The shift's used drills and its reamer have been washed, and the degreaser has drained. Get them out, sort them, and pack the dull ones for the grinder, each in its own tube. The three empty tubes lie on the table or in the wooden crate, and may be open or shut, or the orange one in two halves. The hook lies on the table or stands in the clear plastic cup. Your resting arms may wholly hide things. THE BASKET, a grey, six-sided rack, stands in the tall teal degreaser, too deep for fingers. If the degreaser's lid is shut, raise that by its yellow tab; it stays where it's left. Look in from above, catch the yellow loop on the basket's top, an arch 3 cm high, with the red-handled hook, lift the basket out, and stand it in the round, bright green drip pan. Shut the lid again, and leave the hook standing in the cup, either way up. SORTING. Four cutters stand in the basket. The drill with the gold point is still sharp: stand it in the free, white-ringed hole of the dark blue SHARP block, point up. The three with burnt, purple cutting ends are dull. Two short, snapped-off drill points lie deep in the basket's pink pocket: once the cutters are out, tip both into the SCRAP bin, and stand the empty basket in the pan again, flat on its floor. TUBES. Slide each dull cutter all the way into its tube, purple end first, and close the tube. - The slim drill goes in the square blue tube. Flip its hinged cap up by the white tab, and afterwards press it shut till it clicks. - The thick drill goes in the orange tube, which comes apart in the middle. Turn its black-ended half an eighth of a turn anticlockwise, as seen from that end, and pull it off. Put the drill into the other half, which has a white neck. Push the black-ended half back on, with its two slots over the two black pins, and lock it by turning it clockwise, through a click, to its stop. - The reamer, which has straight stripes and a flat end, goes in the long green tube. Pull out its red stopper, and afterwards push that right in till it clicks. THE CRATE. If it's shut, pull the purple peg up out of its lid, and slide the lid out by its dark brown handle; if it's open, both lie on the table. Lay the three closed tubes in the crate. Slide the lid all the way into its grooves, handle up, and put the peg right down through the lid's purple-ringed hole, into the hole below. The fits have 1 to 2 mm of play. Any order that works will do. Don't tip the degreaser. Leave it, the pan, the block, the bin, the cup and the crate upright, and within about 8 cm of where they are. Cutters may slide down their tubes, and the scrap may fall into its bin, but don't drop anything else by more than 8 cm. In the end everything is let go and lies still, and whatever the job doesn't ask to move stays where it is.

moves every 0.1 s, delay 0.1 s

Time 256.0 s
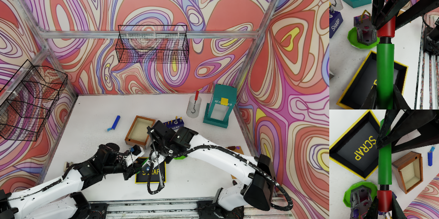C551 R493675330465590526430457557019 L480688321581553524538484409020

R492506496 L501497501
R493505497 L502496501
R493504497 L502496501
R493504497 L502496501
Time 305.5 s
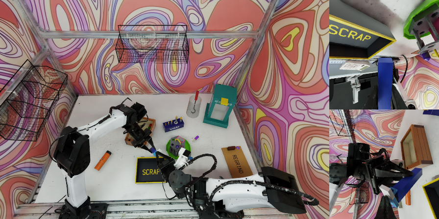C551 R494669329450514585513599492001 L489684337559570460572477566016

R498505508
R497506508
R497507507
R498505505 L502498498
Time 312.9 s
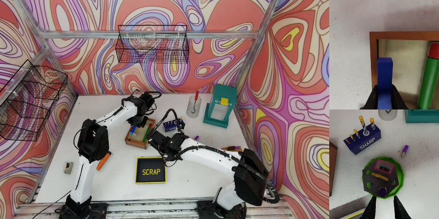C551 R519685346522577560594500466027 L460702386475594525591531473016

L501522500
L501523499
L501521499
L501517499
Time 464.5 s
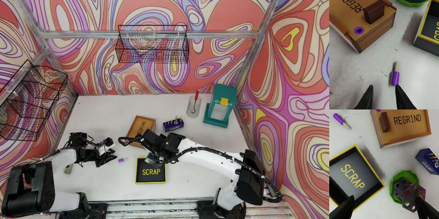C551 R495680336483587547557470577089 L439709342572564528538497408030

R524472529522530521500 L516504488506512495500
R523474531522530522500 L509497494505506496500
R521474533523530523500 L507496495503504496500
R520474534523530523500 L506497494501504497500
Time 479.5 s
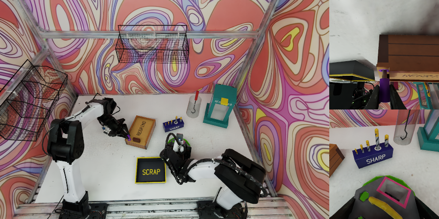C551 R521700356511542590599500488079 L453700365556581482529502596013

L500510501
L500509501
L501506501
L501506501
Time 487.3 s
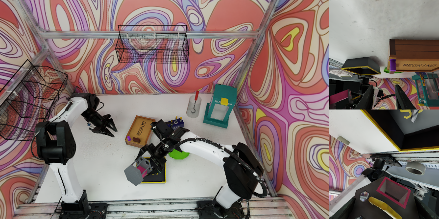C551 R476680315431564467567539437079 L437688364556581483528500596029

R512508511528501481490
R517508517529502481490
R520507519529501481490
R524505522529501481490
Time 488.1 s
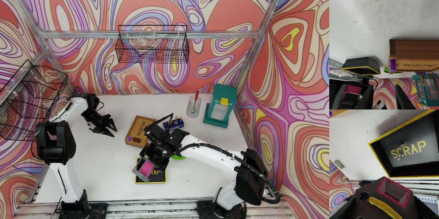C551 R485683324456590505581542458079 L437688364556581483528500596029

R532499531531499480490
R532498532531499480490
R533498532531499480490
R535500532531500479490
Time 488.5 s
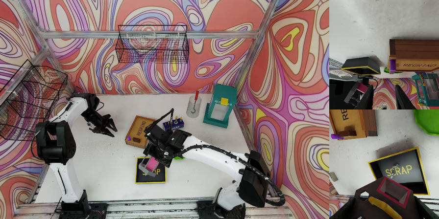C551 R492681331469591527587539469079 L437688364556581483528500596029

R536502532531500479490
R535500533531500479490
R533498535532500480490
R532497536532500480490
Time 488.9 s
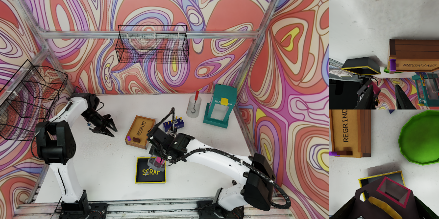C551 R500683337481588544592532478079 L437688364556581483528500596029

R532497537533500480490
R532498537533501480490
R533498538534501481490
R531497537533502482490
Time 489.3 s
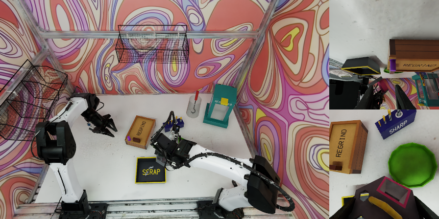C551 R509688344493576565598519489079 L437688364556581483528500596029

R530495538532502483490
R527492537531503484490
R526491535530503485490
R524492532529503487490
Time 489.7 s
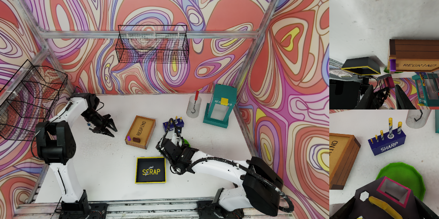C551 R515691351499563578599509494079 L437688364556581483528500596029

R524493530527504488490
R519497524523505490490
R515501520519505492490
R510498514515505494490
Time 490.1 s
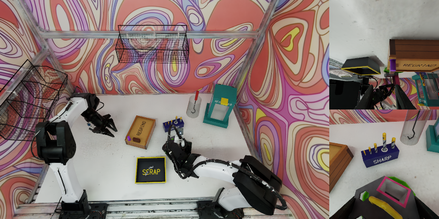C551 R519695357502549587600501497079 L437688364556581483528500596029

R510499510512506496490
R509499507510506498490
R511503505508507498490
R513506503506507497490
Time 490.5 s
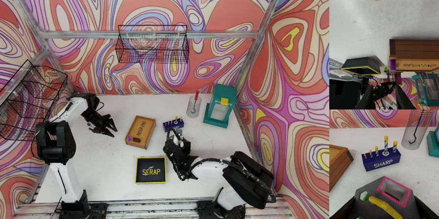C551 R518697359501544590600502498079 L437688364556581483528500596029

R513502503506507497490
R513502503506507497490
R513503502506507496490
R514506502505507496490
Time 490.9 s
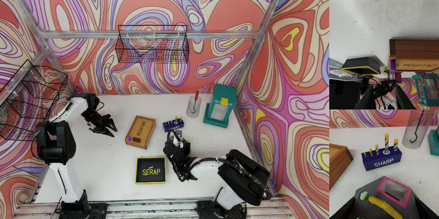C551 R518699359501543590600502498079 L437688364556581483528500596029

R514507501505507496490
R514503501505507496490
R514502501504506496490
R514502500503506496490
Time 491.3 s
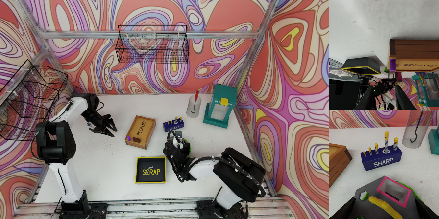C551 R518700360501542591600503498079 L437688364556581483528500596029

R514502500503506496490
R514502500503506495490
R514502500503506495490
R513502499502506495490
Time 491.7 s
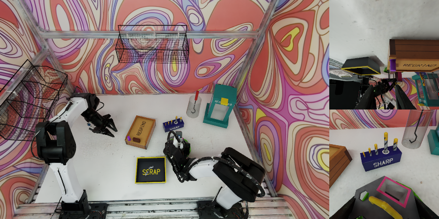C551 R519700360502541591600502497079 L437688364556581483528500596029

R511502499501505496490
R509502499501503497490
R506502499500502497490
R504503499
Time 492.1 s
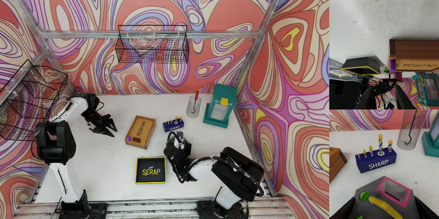C551 R521699360506539592600501493079 L437688364556581483528500596029

R502503499
R501503499
R500503499
R500503499
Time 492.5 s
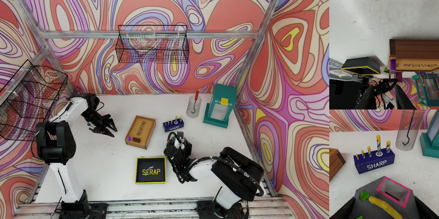C551 R521699360507538592600500492079 L437688364556581483528500596029

R500503499
R500503499
R500503499
R500503499
R500503499
R500503499
R500502499499500499514
R500501500500500500511
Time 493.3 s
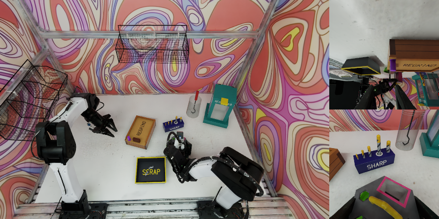C551 R521699360507539592600500492079 L437688364556581483528500596029

R500501500500500500511
R497494502502500503500
R495489503504500506500
R495488504504500507500
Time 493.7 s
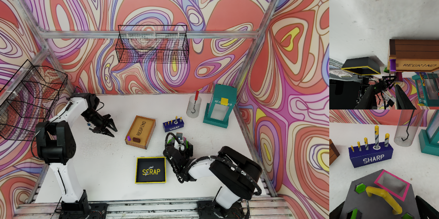C551 R523703359510542590599493492089 L437688364556581483528500596029

R494481504505500507500
R494475504505500507500
R494467504505500507500
R494463504504500506500
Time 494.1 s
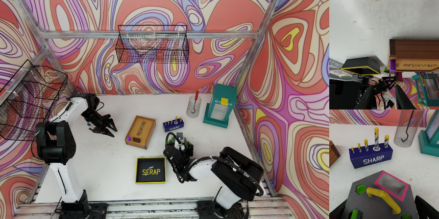C551 R523700359509541591600494492089 L437688364556581483528500596029

R494456504503500505500
R496453503503500504500
R507456502502500503500
R518462500
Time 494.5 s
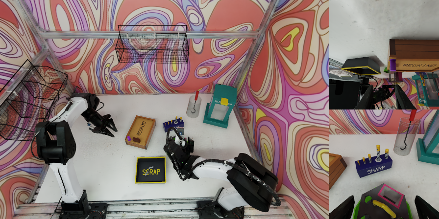C551 R522688360508539592600498492089 L437688364556581483528500596029

R527470499
R525476499
R520483498499496501500
R511493497499496500500
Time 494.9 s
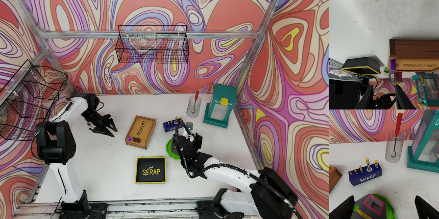C551 R533679360511538592599498488089 L437688364556581483528500596029

R507495497499495500500
R505494498499495501500
R507491499500496503500
R505489500501497504500
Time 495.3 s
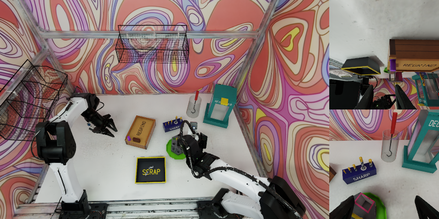C551 R537679359511540591599496489089 L437688364556581483528500596029

R503491500502497503500
R502492500501496503500
R503492500502497503500
R503490500502497504500
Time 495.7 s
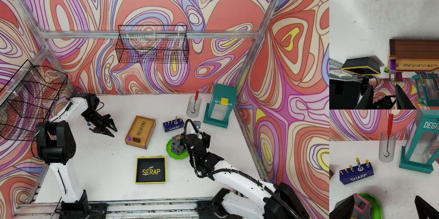C551 R540677359511541591599496490089 L437688364556581483528500596029

R500491500502497503500
R497493500502497503500
R495493500502497503500
R495493501502497504500
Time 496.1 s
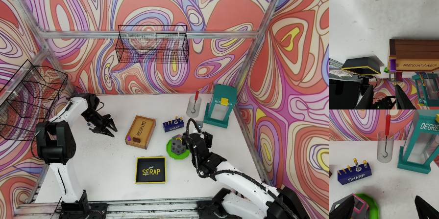C551 R541677359511541591599495490089 L437688364556581483528500596029

R495493501503497504500
R495492501503497504500
R496492501503498504500
R496493502503499503500
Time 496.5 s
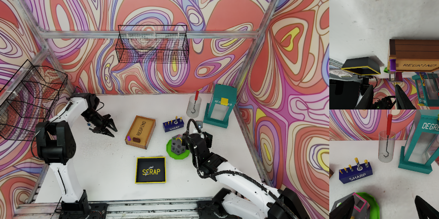C551 R541676359509541591600497492089 L437688364556581483528500596029

R497495502502499503500
R498497502
R499498501
hold
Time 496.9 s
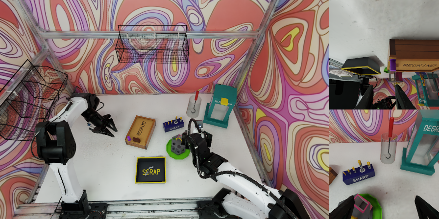C551 R540675359507540592600499493089 L437688364556581483528500596029

hold
hold
hold
hold
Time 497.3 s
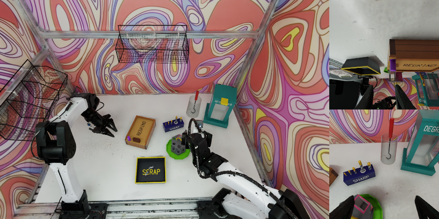C551 R540675359507539592600499493089 L437688364556581483528500596029

hold
hold
hold
hold
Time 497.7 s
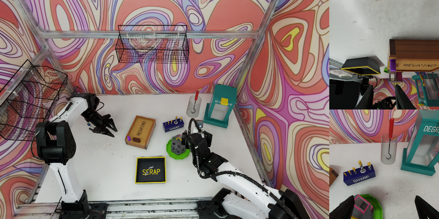C551 R540675359507539592600499493089 L437688364556581483528500596029

hold
hold
hold
hold
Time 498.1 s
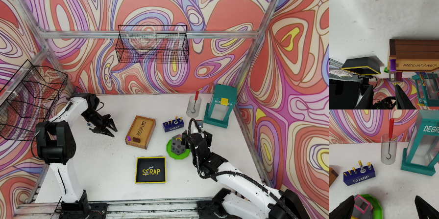C551 R540675359507539592600499493089 L437688364556581483528500596029

done
